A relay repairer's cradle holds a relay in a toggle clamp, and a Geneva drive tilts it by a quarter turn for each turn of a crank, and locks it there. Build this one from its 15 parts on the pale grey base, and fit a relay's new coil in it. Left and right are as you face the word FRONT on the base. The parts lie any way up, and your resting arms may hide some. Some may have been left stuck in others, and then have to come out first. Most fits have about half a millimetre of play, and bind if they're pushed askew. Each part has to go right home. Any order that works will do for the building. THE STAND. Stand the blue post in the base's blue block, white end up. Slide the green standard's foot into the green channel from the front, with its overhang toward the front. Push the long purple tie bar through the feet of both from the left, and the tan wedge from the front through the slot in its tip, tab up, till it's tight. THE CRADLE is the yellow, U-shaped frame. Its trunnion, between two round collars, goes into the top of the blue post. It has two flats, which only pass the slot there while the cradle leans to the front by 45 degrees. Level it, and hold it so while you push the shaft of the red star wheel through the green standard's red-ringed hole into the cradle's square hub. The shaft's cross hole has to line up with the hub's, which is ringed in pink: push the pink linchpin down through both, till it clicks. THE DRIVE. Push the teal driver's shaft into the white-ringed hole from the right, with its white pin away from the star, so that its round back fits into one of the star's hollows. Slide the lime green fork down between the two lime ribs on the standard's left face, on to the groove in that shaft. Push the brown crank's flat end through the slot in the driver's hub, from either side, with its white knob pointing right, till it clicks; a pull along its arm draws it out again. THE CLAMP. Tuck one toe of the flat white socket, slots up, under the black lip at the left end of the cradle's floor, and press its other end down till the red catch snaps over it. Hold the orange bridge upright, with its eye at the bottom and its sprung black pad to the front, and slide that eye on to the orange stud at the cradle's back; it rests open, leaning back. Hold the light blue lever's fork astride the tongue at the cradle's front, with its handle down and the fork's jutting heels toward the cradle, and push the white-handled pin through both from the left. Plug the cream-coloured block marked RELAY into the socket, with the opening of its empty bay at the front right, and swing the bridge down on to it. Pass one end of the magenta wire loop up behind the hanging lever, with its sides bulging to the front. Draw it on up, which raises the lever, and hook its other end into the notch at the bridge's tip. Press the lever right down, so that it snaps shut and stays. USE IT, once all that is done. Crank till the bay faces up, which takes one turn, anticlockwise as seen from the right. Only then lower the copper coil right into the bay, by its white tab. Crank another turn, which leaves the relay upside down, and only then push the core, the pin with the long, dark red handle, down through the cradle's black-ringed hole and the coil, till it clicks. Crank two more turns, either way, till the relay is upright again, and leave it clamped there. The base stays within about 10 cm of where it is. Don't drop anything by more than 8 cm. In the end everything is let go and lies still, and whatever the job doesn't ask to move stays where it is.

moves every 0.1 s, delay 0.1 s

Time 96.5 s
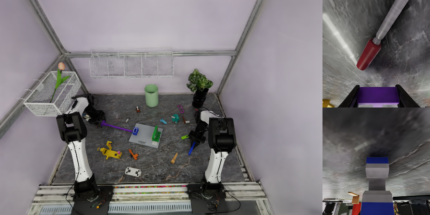C551 R550716339473587458585501447014 L391716385524597492524502597050

R501489498498499500490
R501478496495499500490
R501472496496499500490
R501469497497499500490
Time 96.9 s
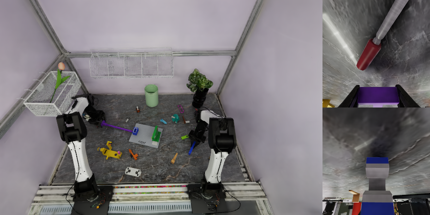C551 R550713340473587458585501447014 L391716385524597492524502597050

R501477494497499500490
R501485494496499500490
R501492494496499500490
R501494495497499500490
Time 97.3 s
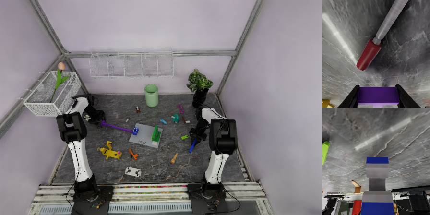C551 R550708340473587458585501447014 L391716385524597492524502597050

R501495497
R501495497
R501496498
R501498499
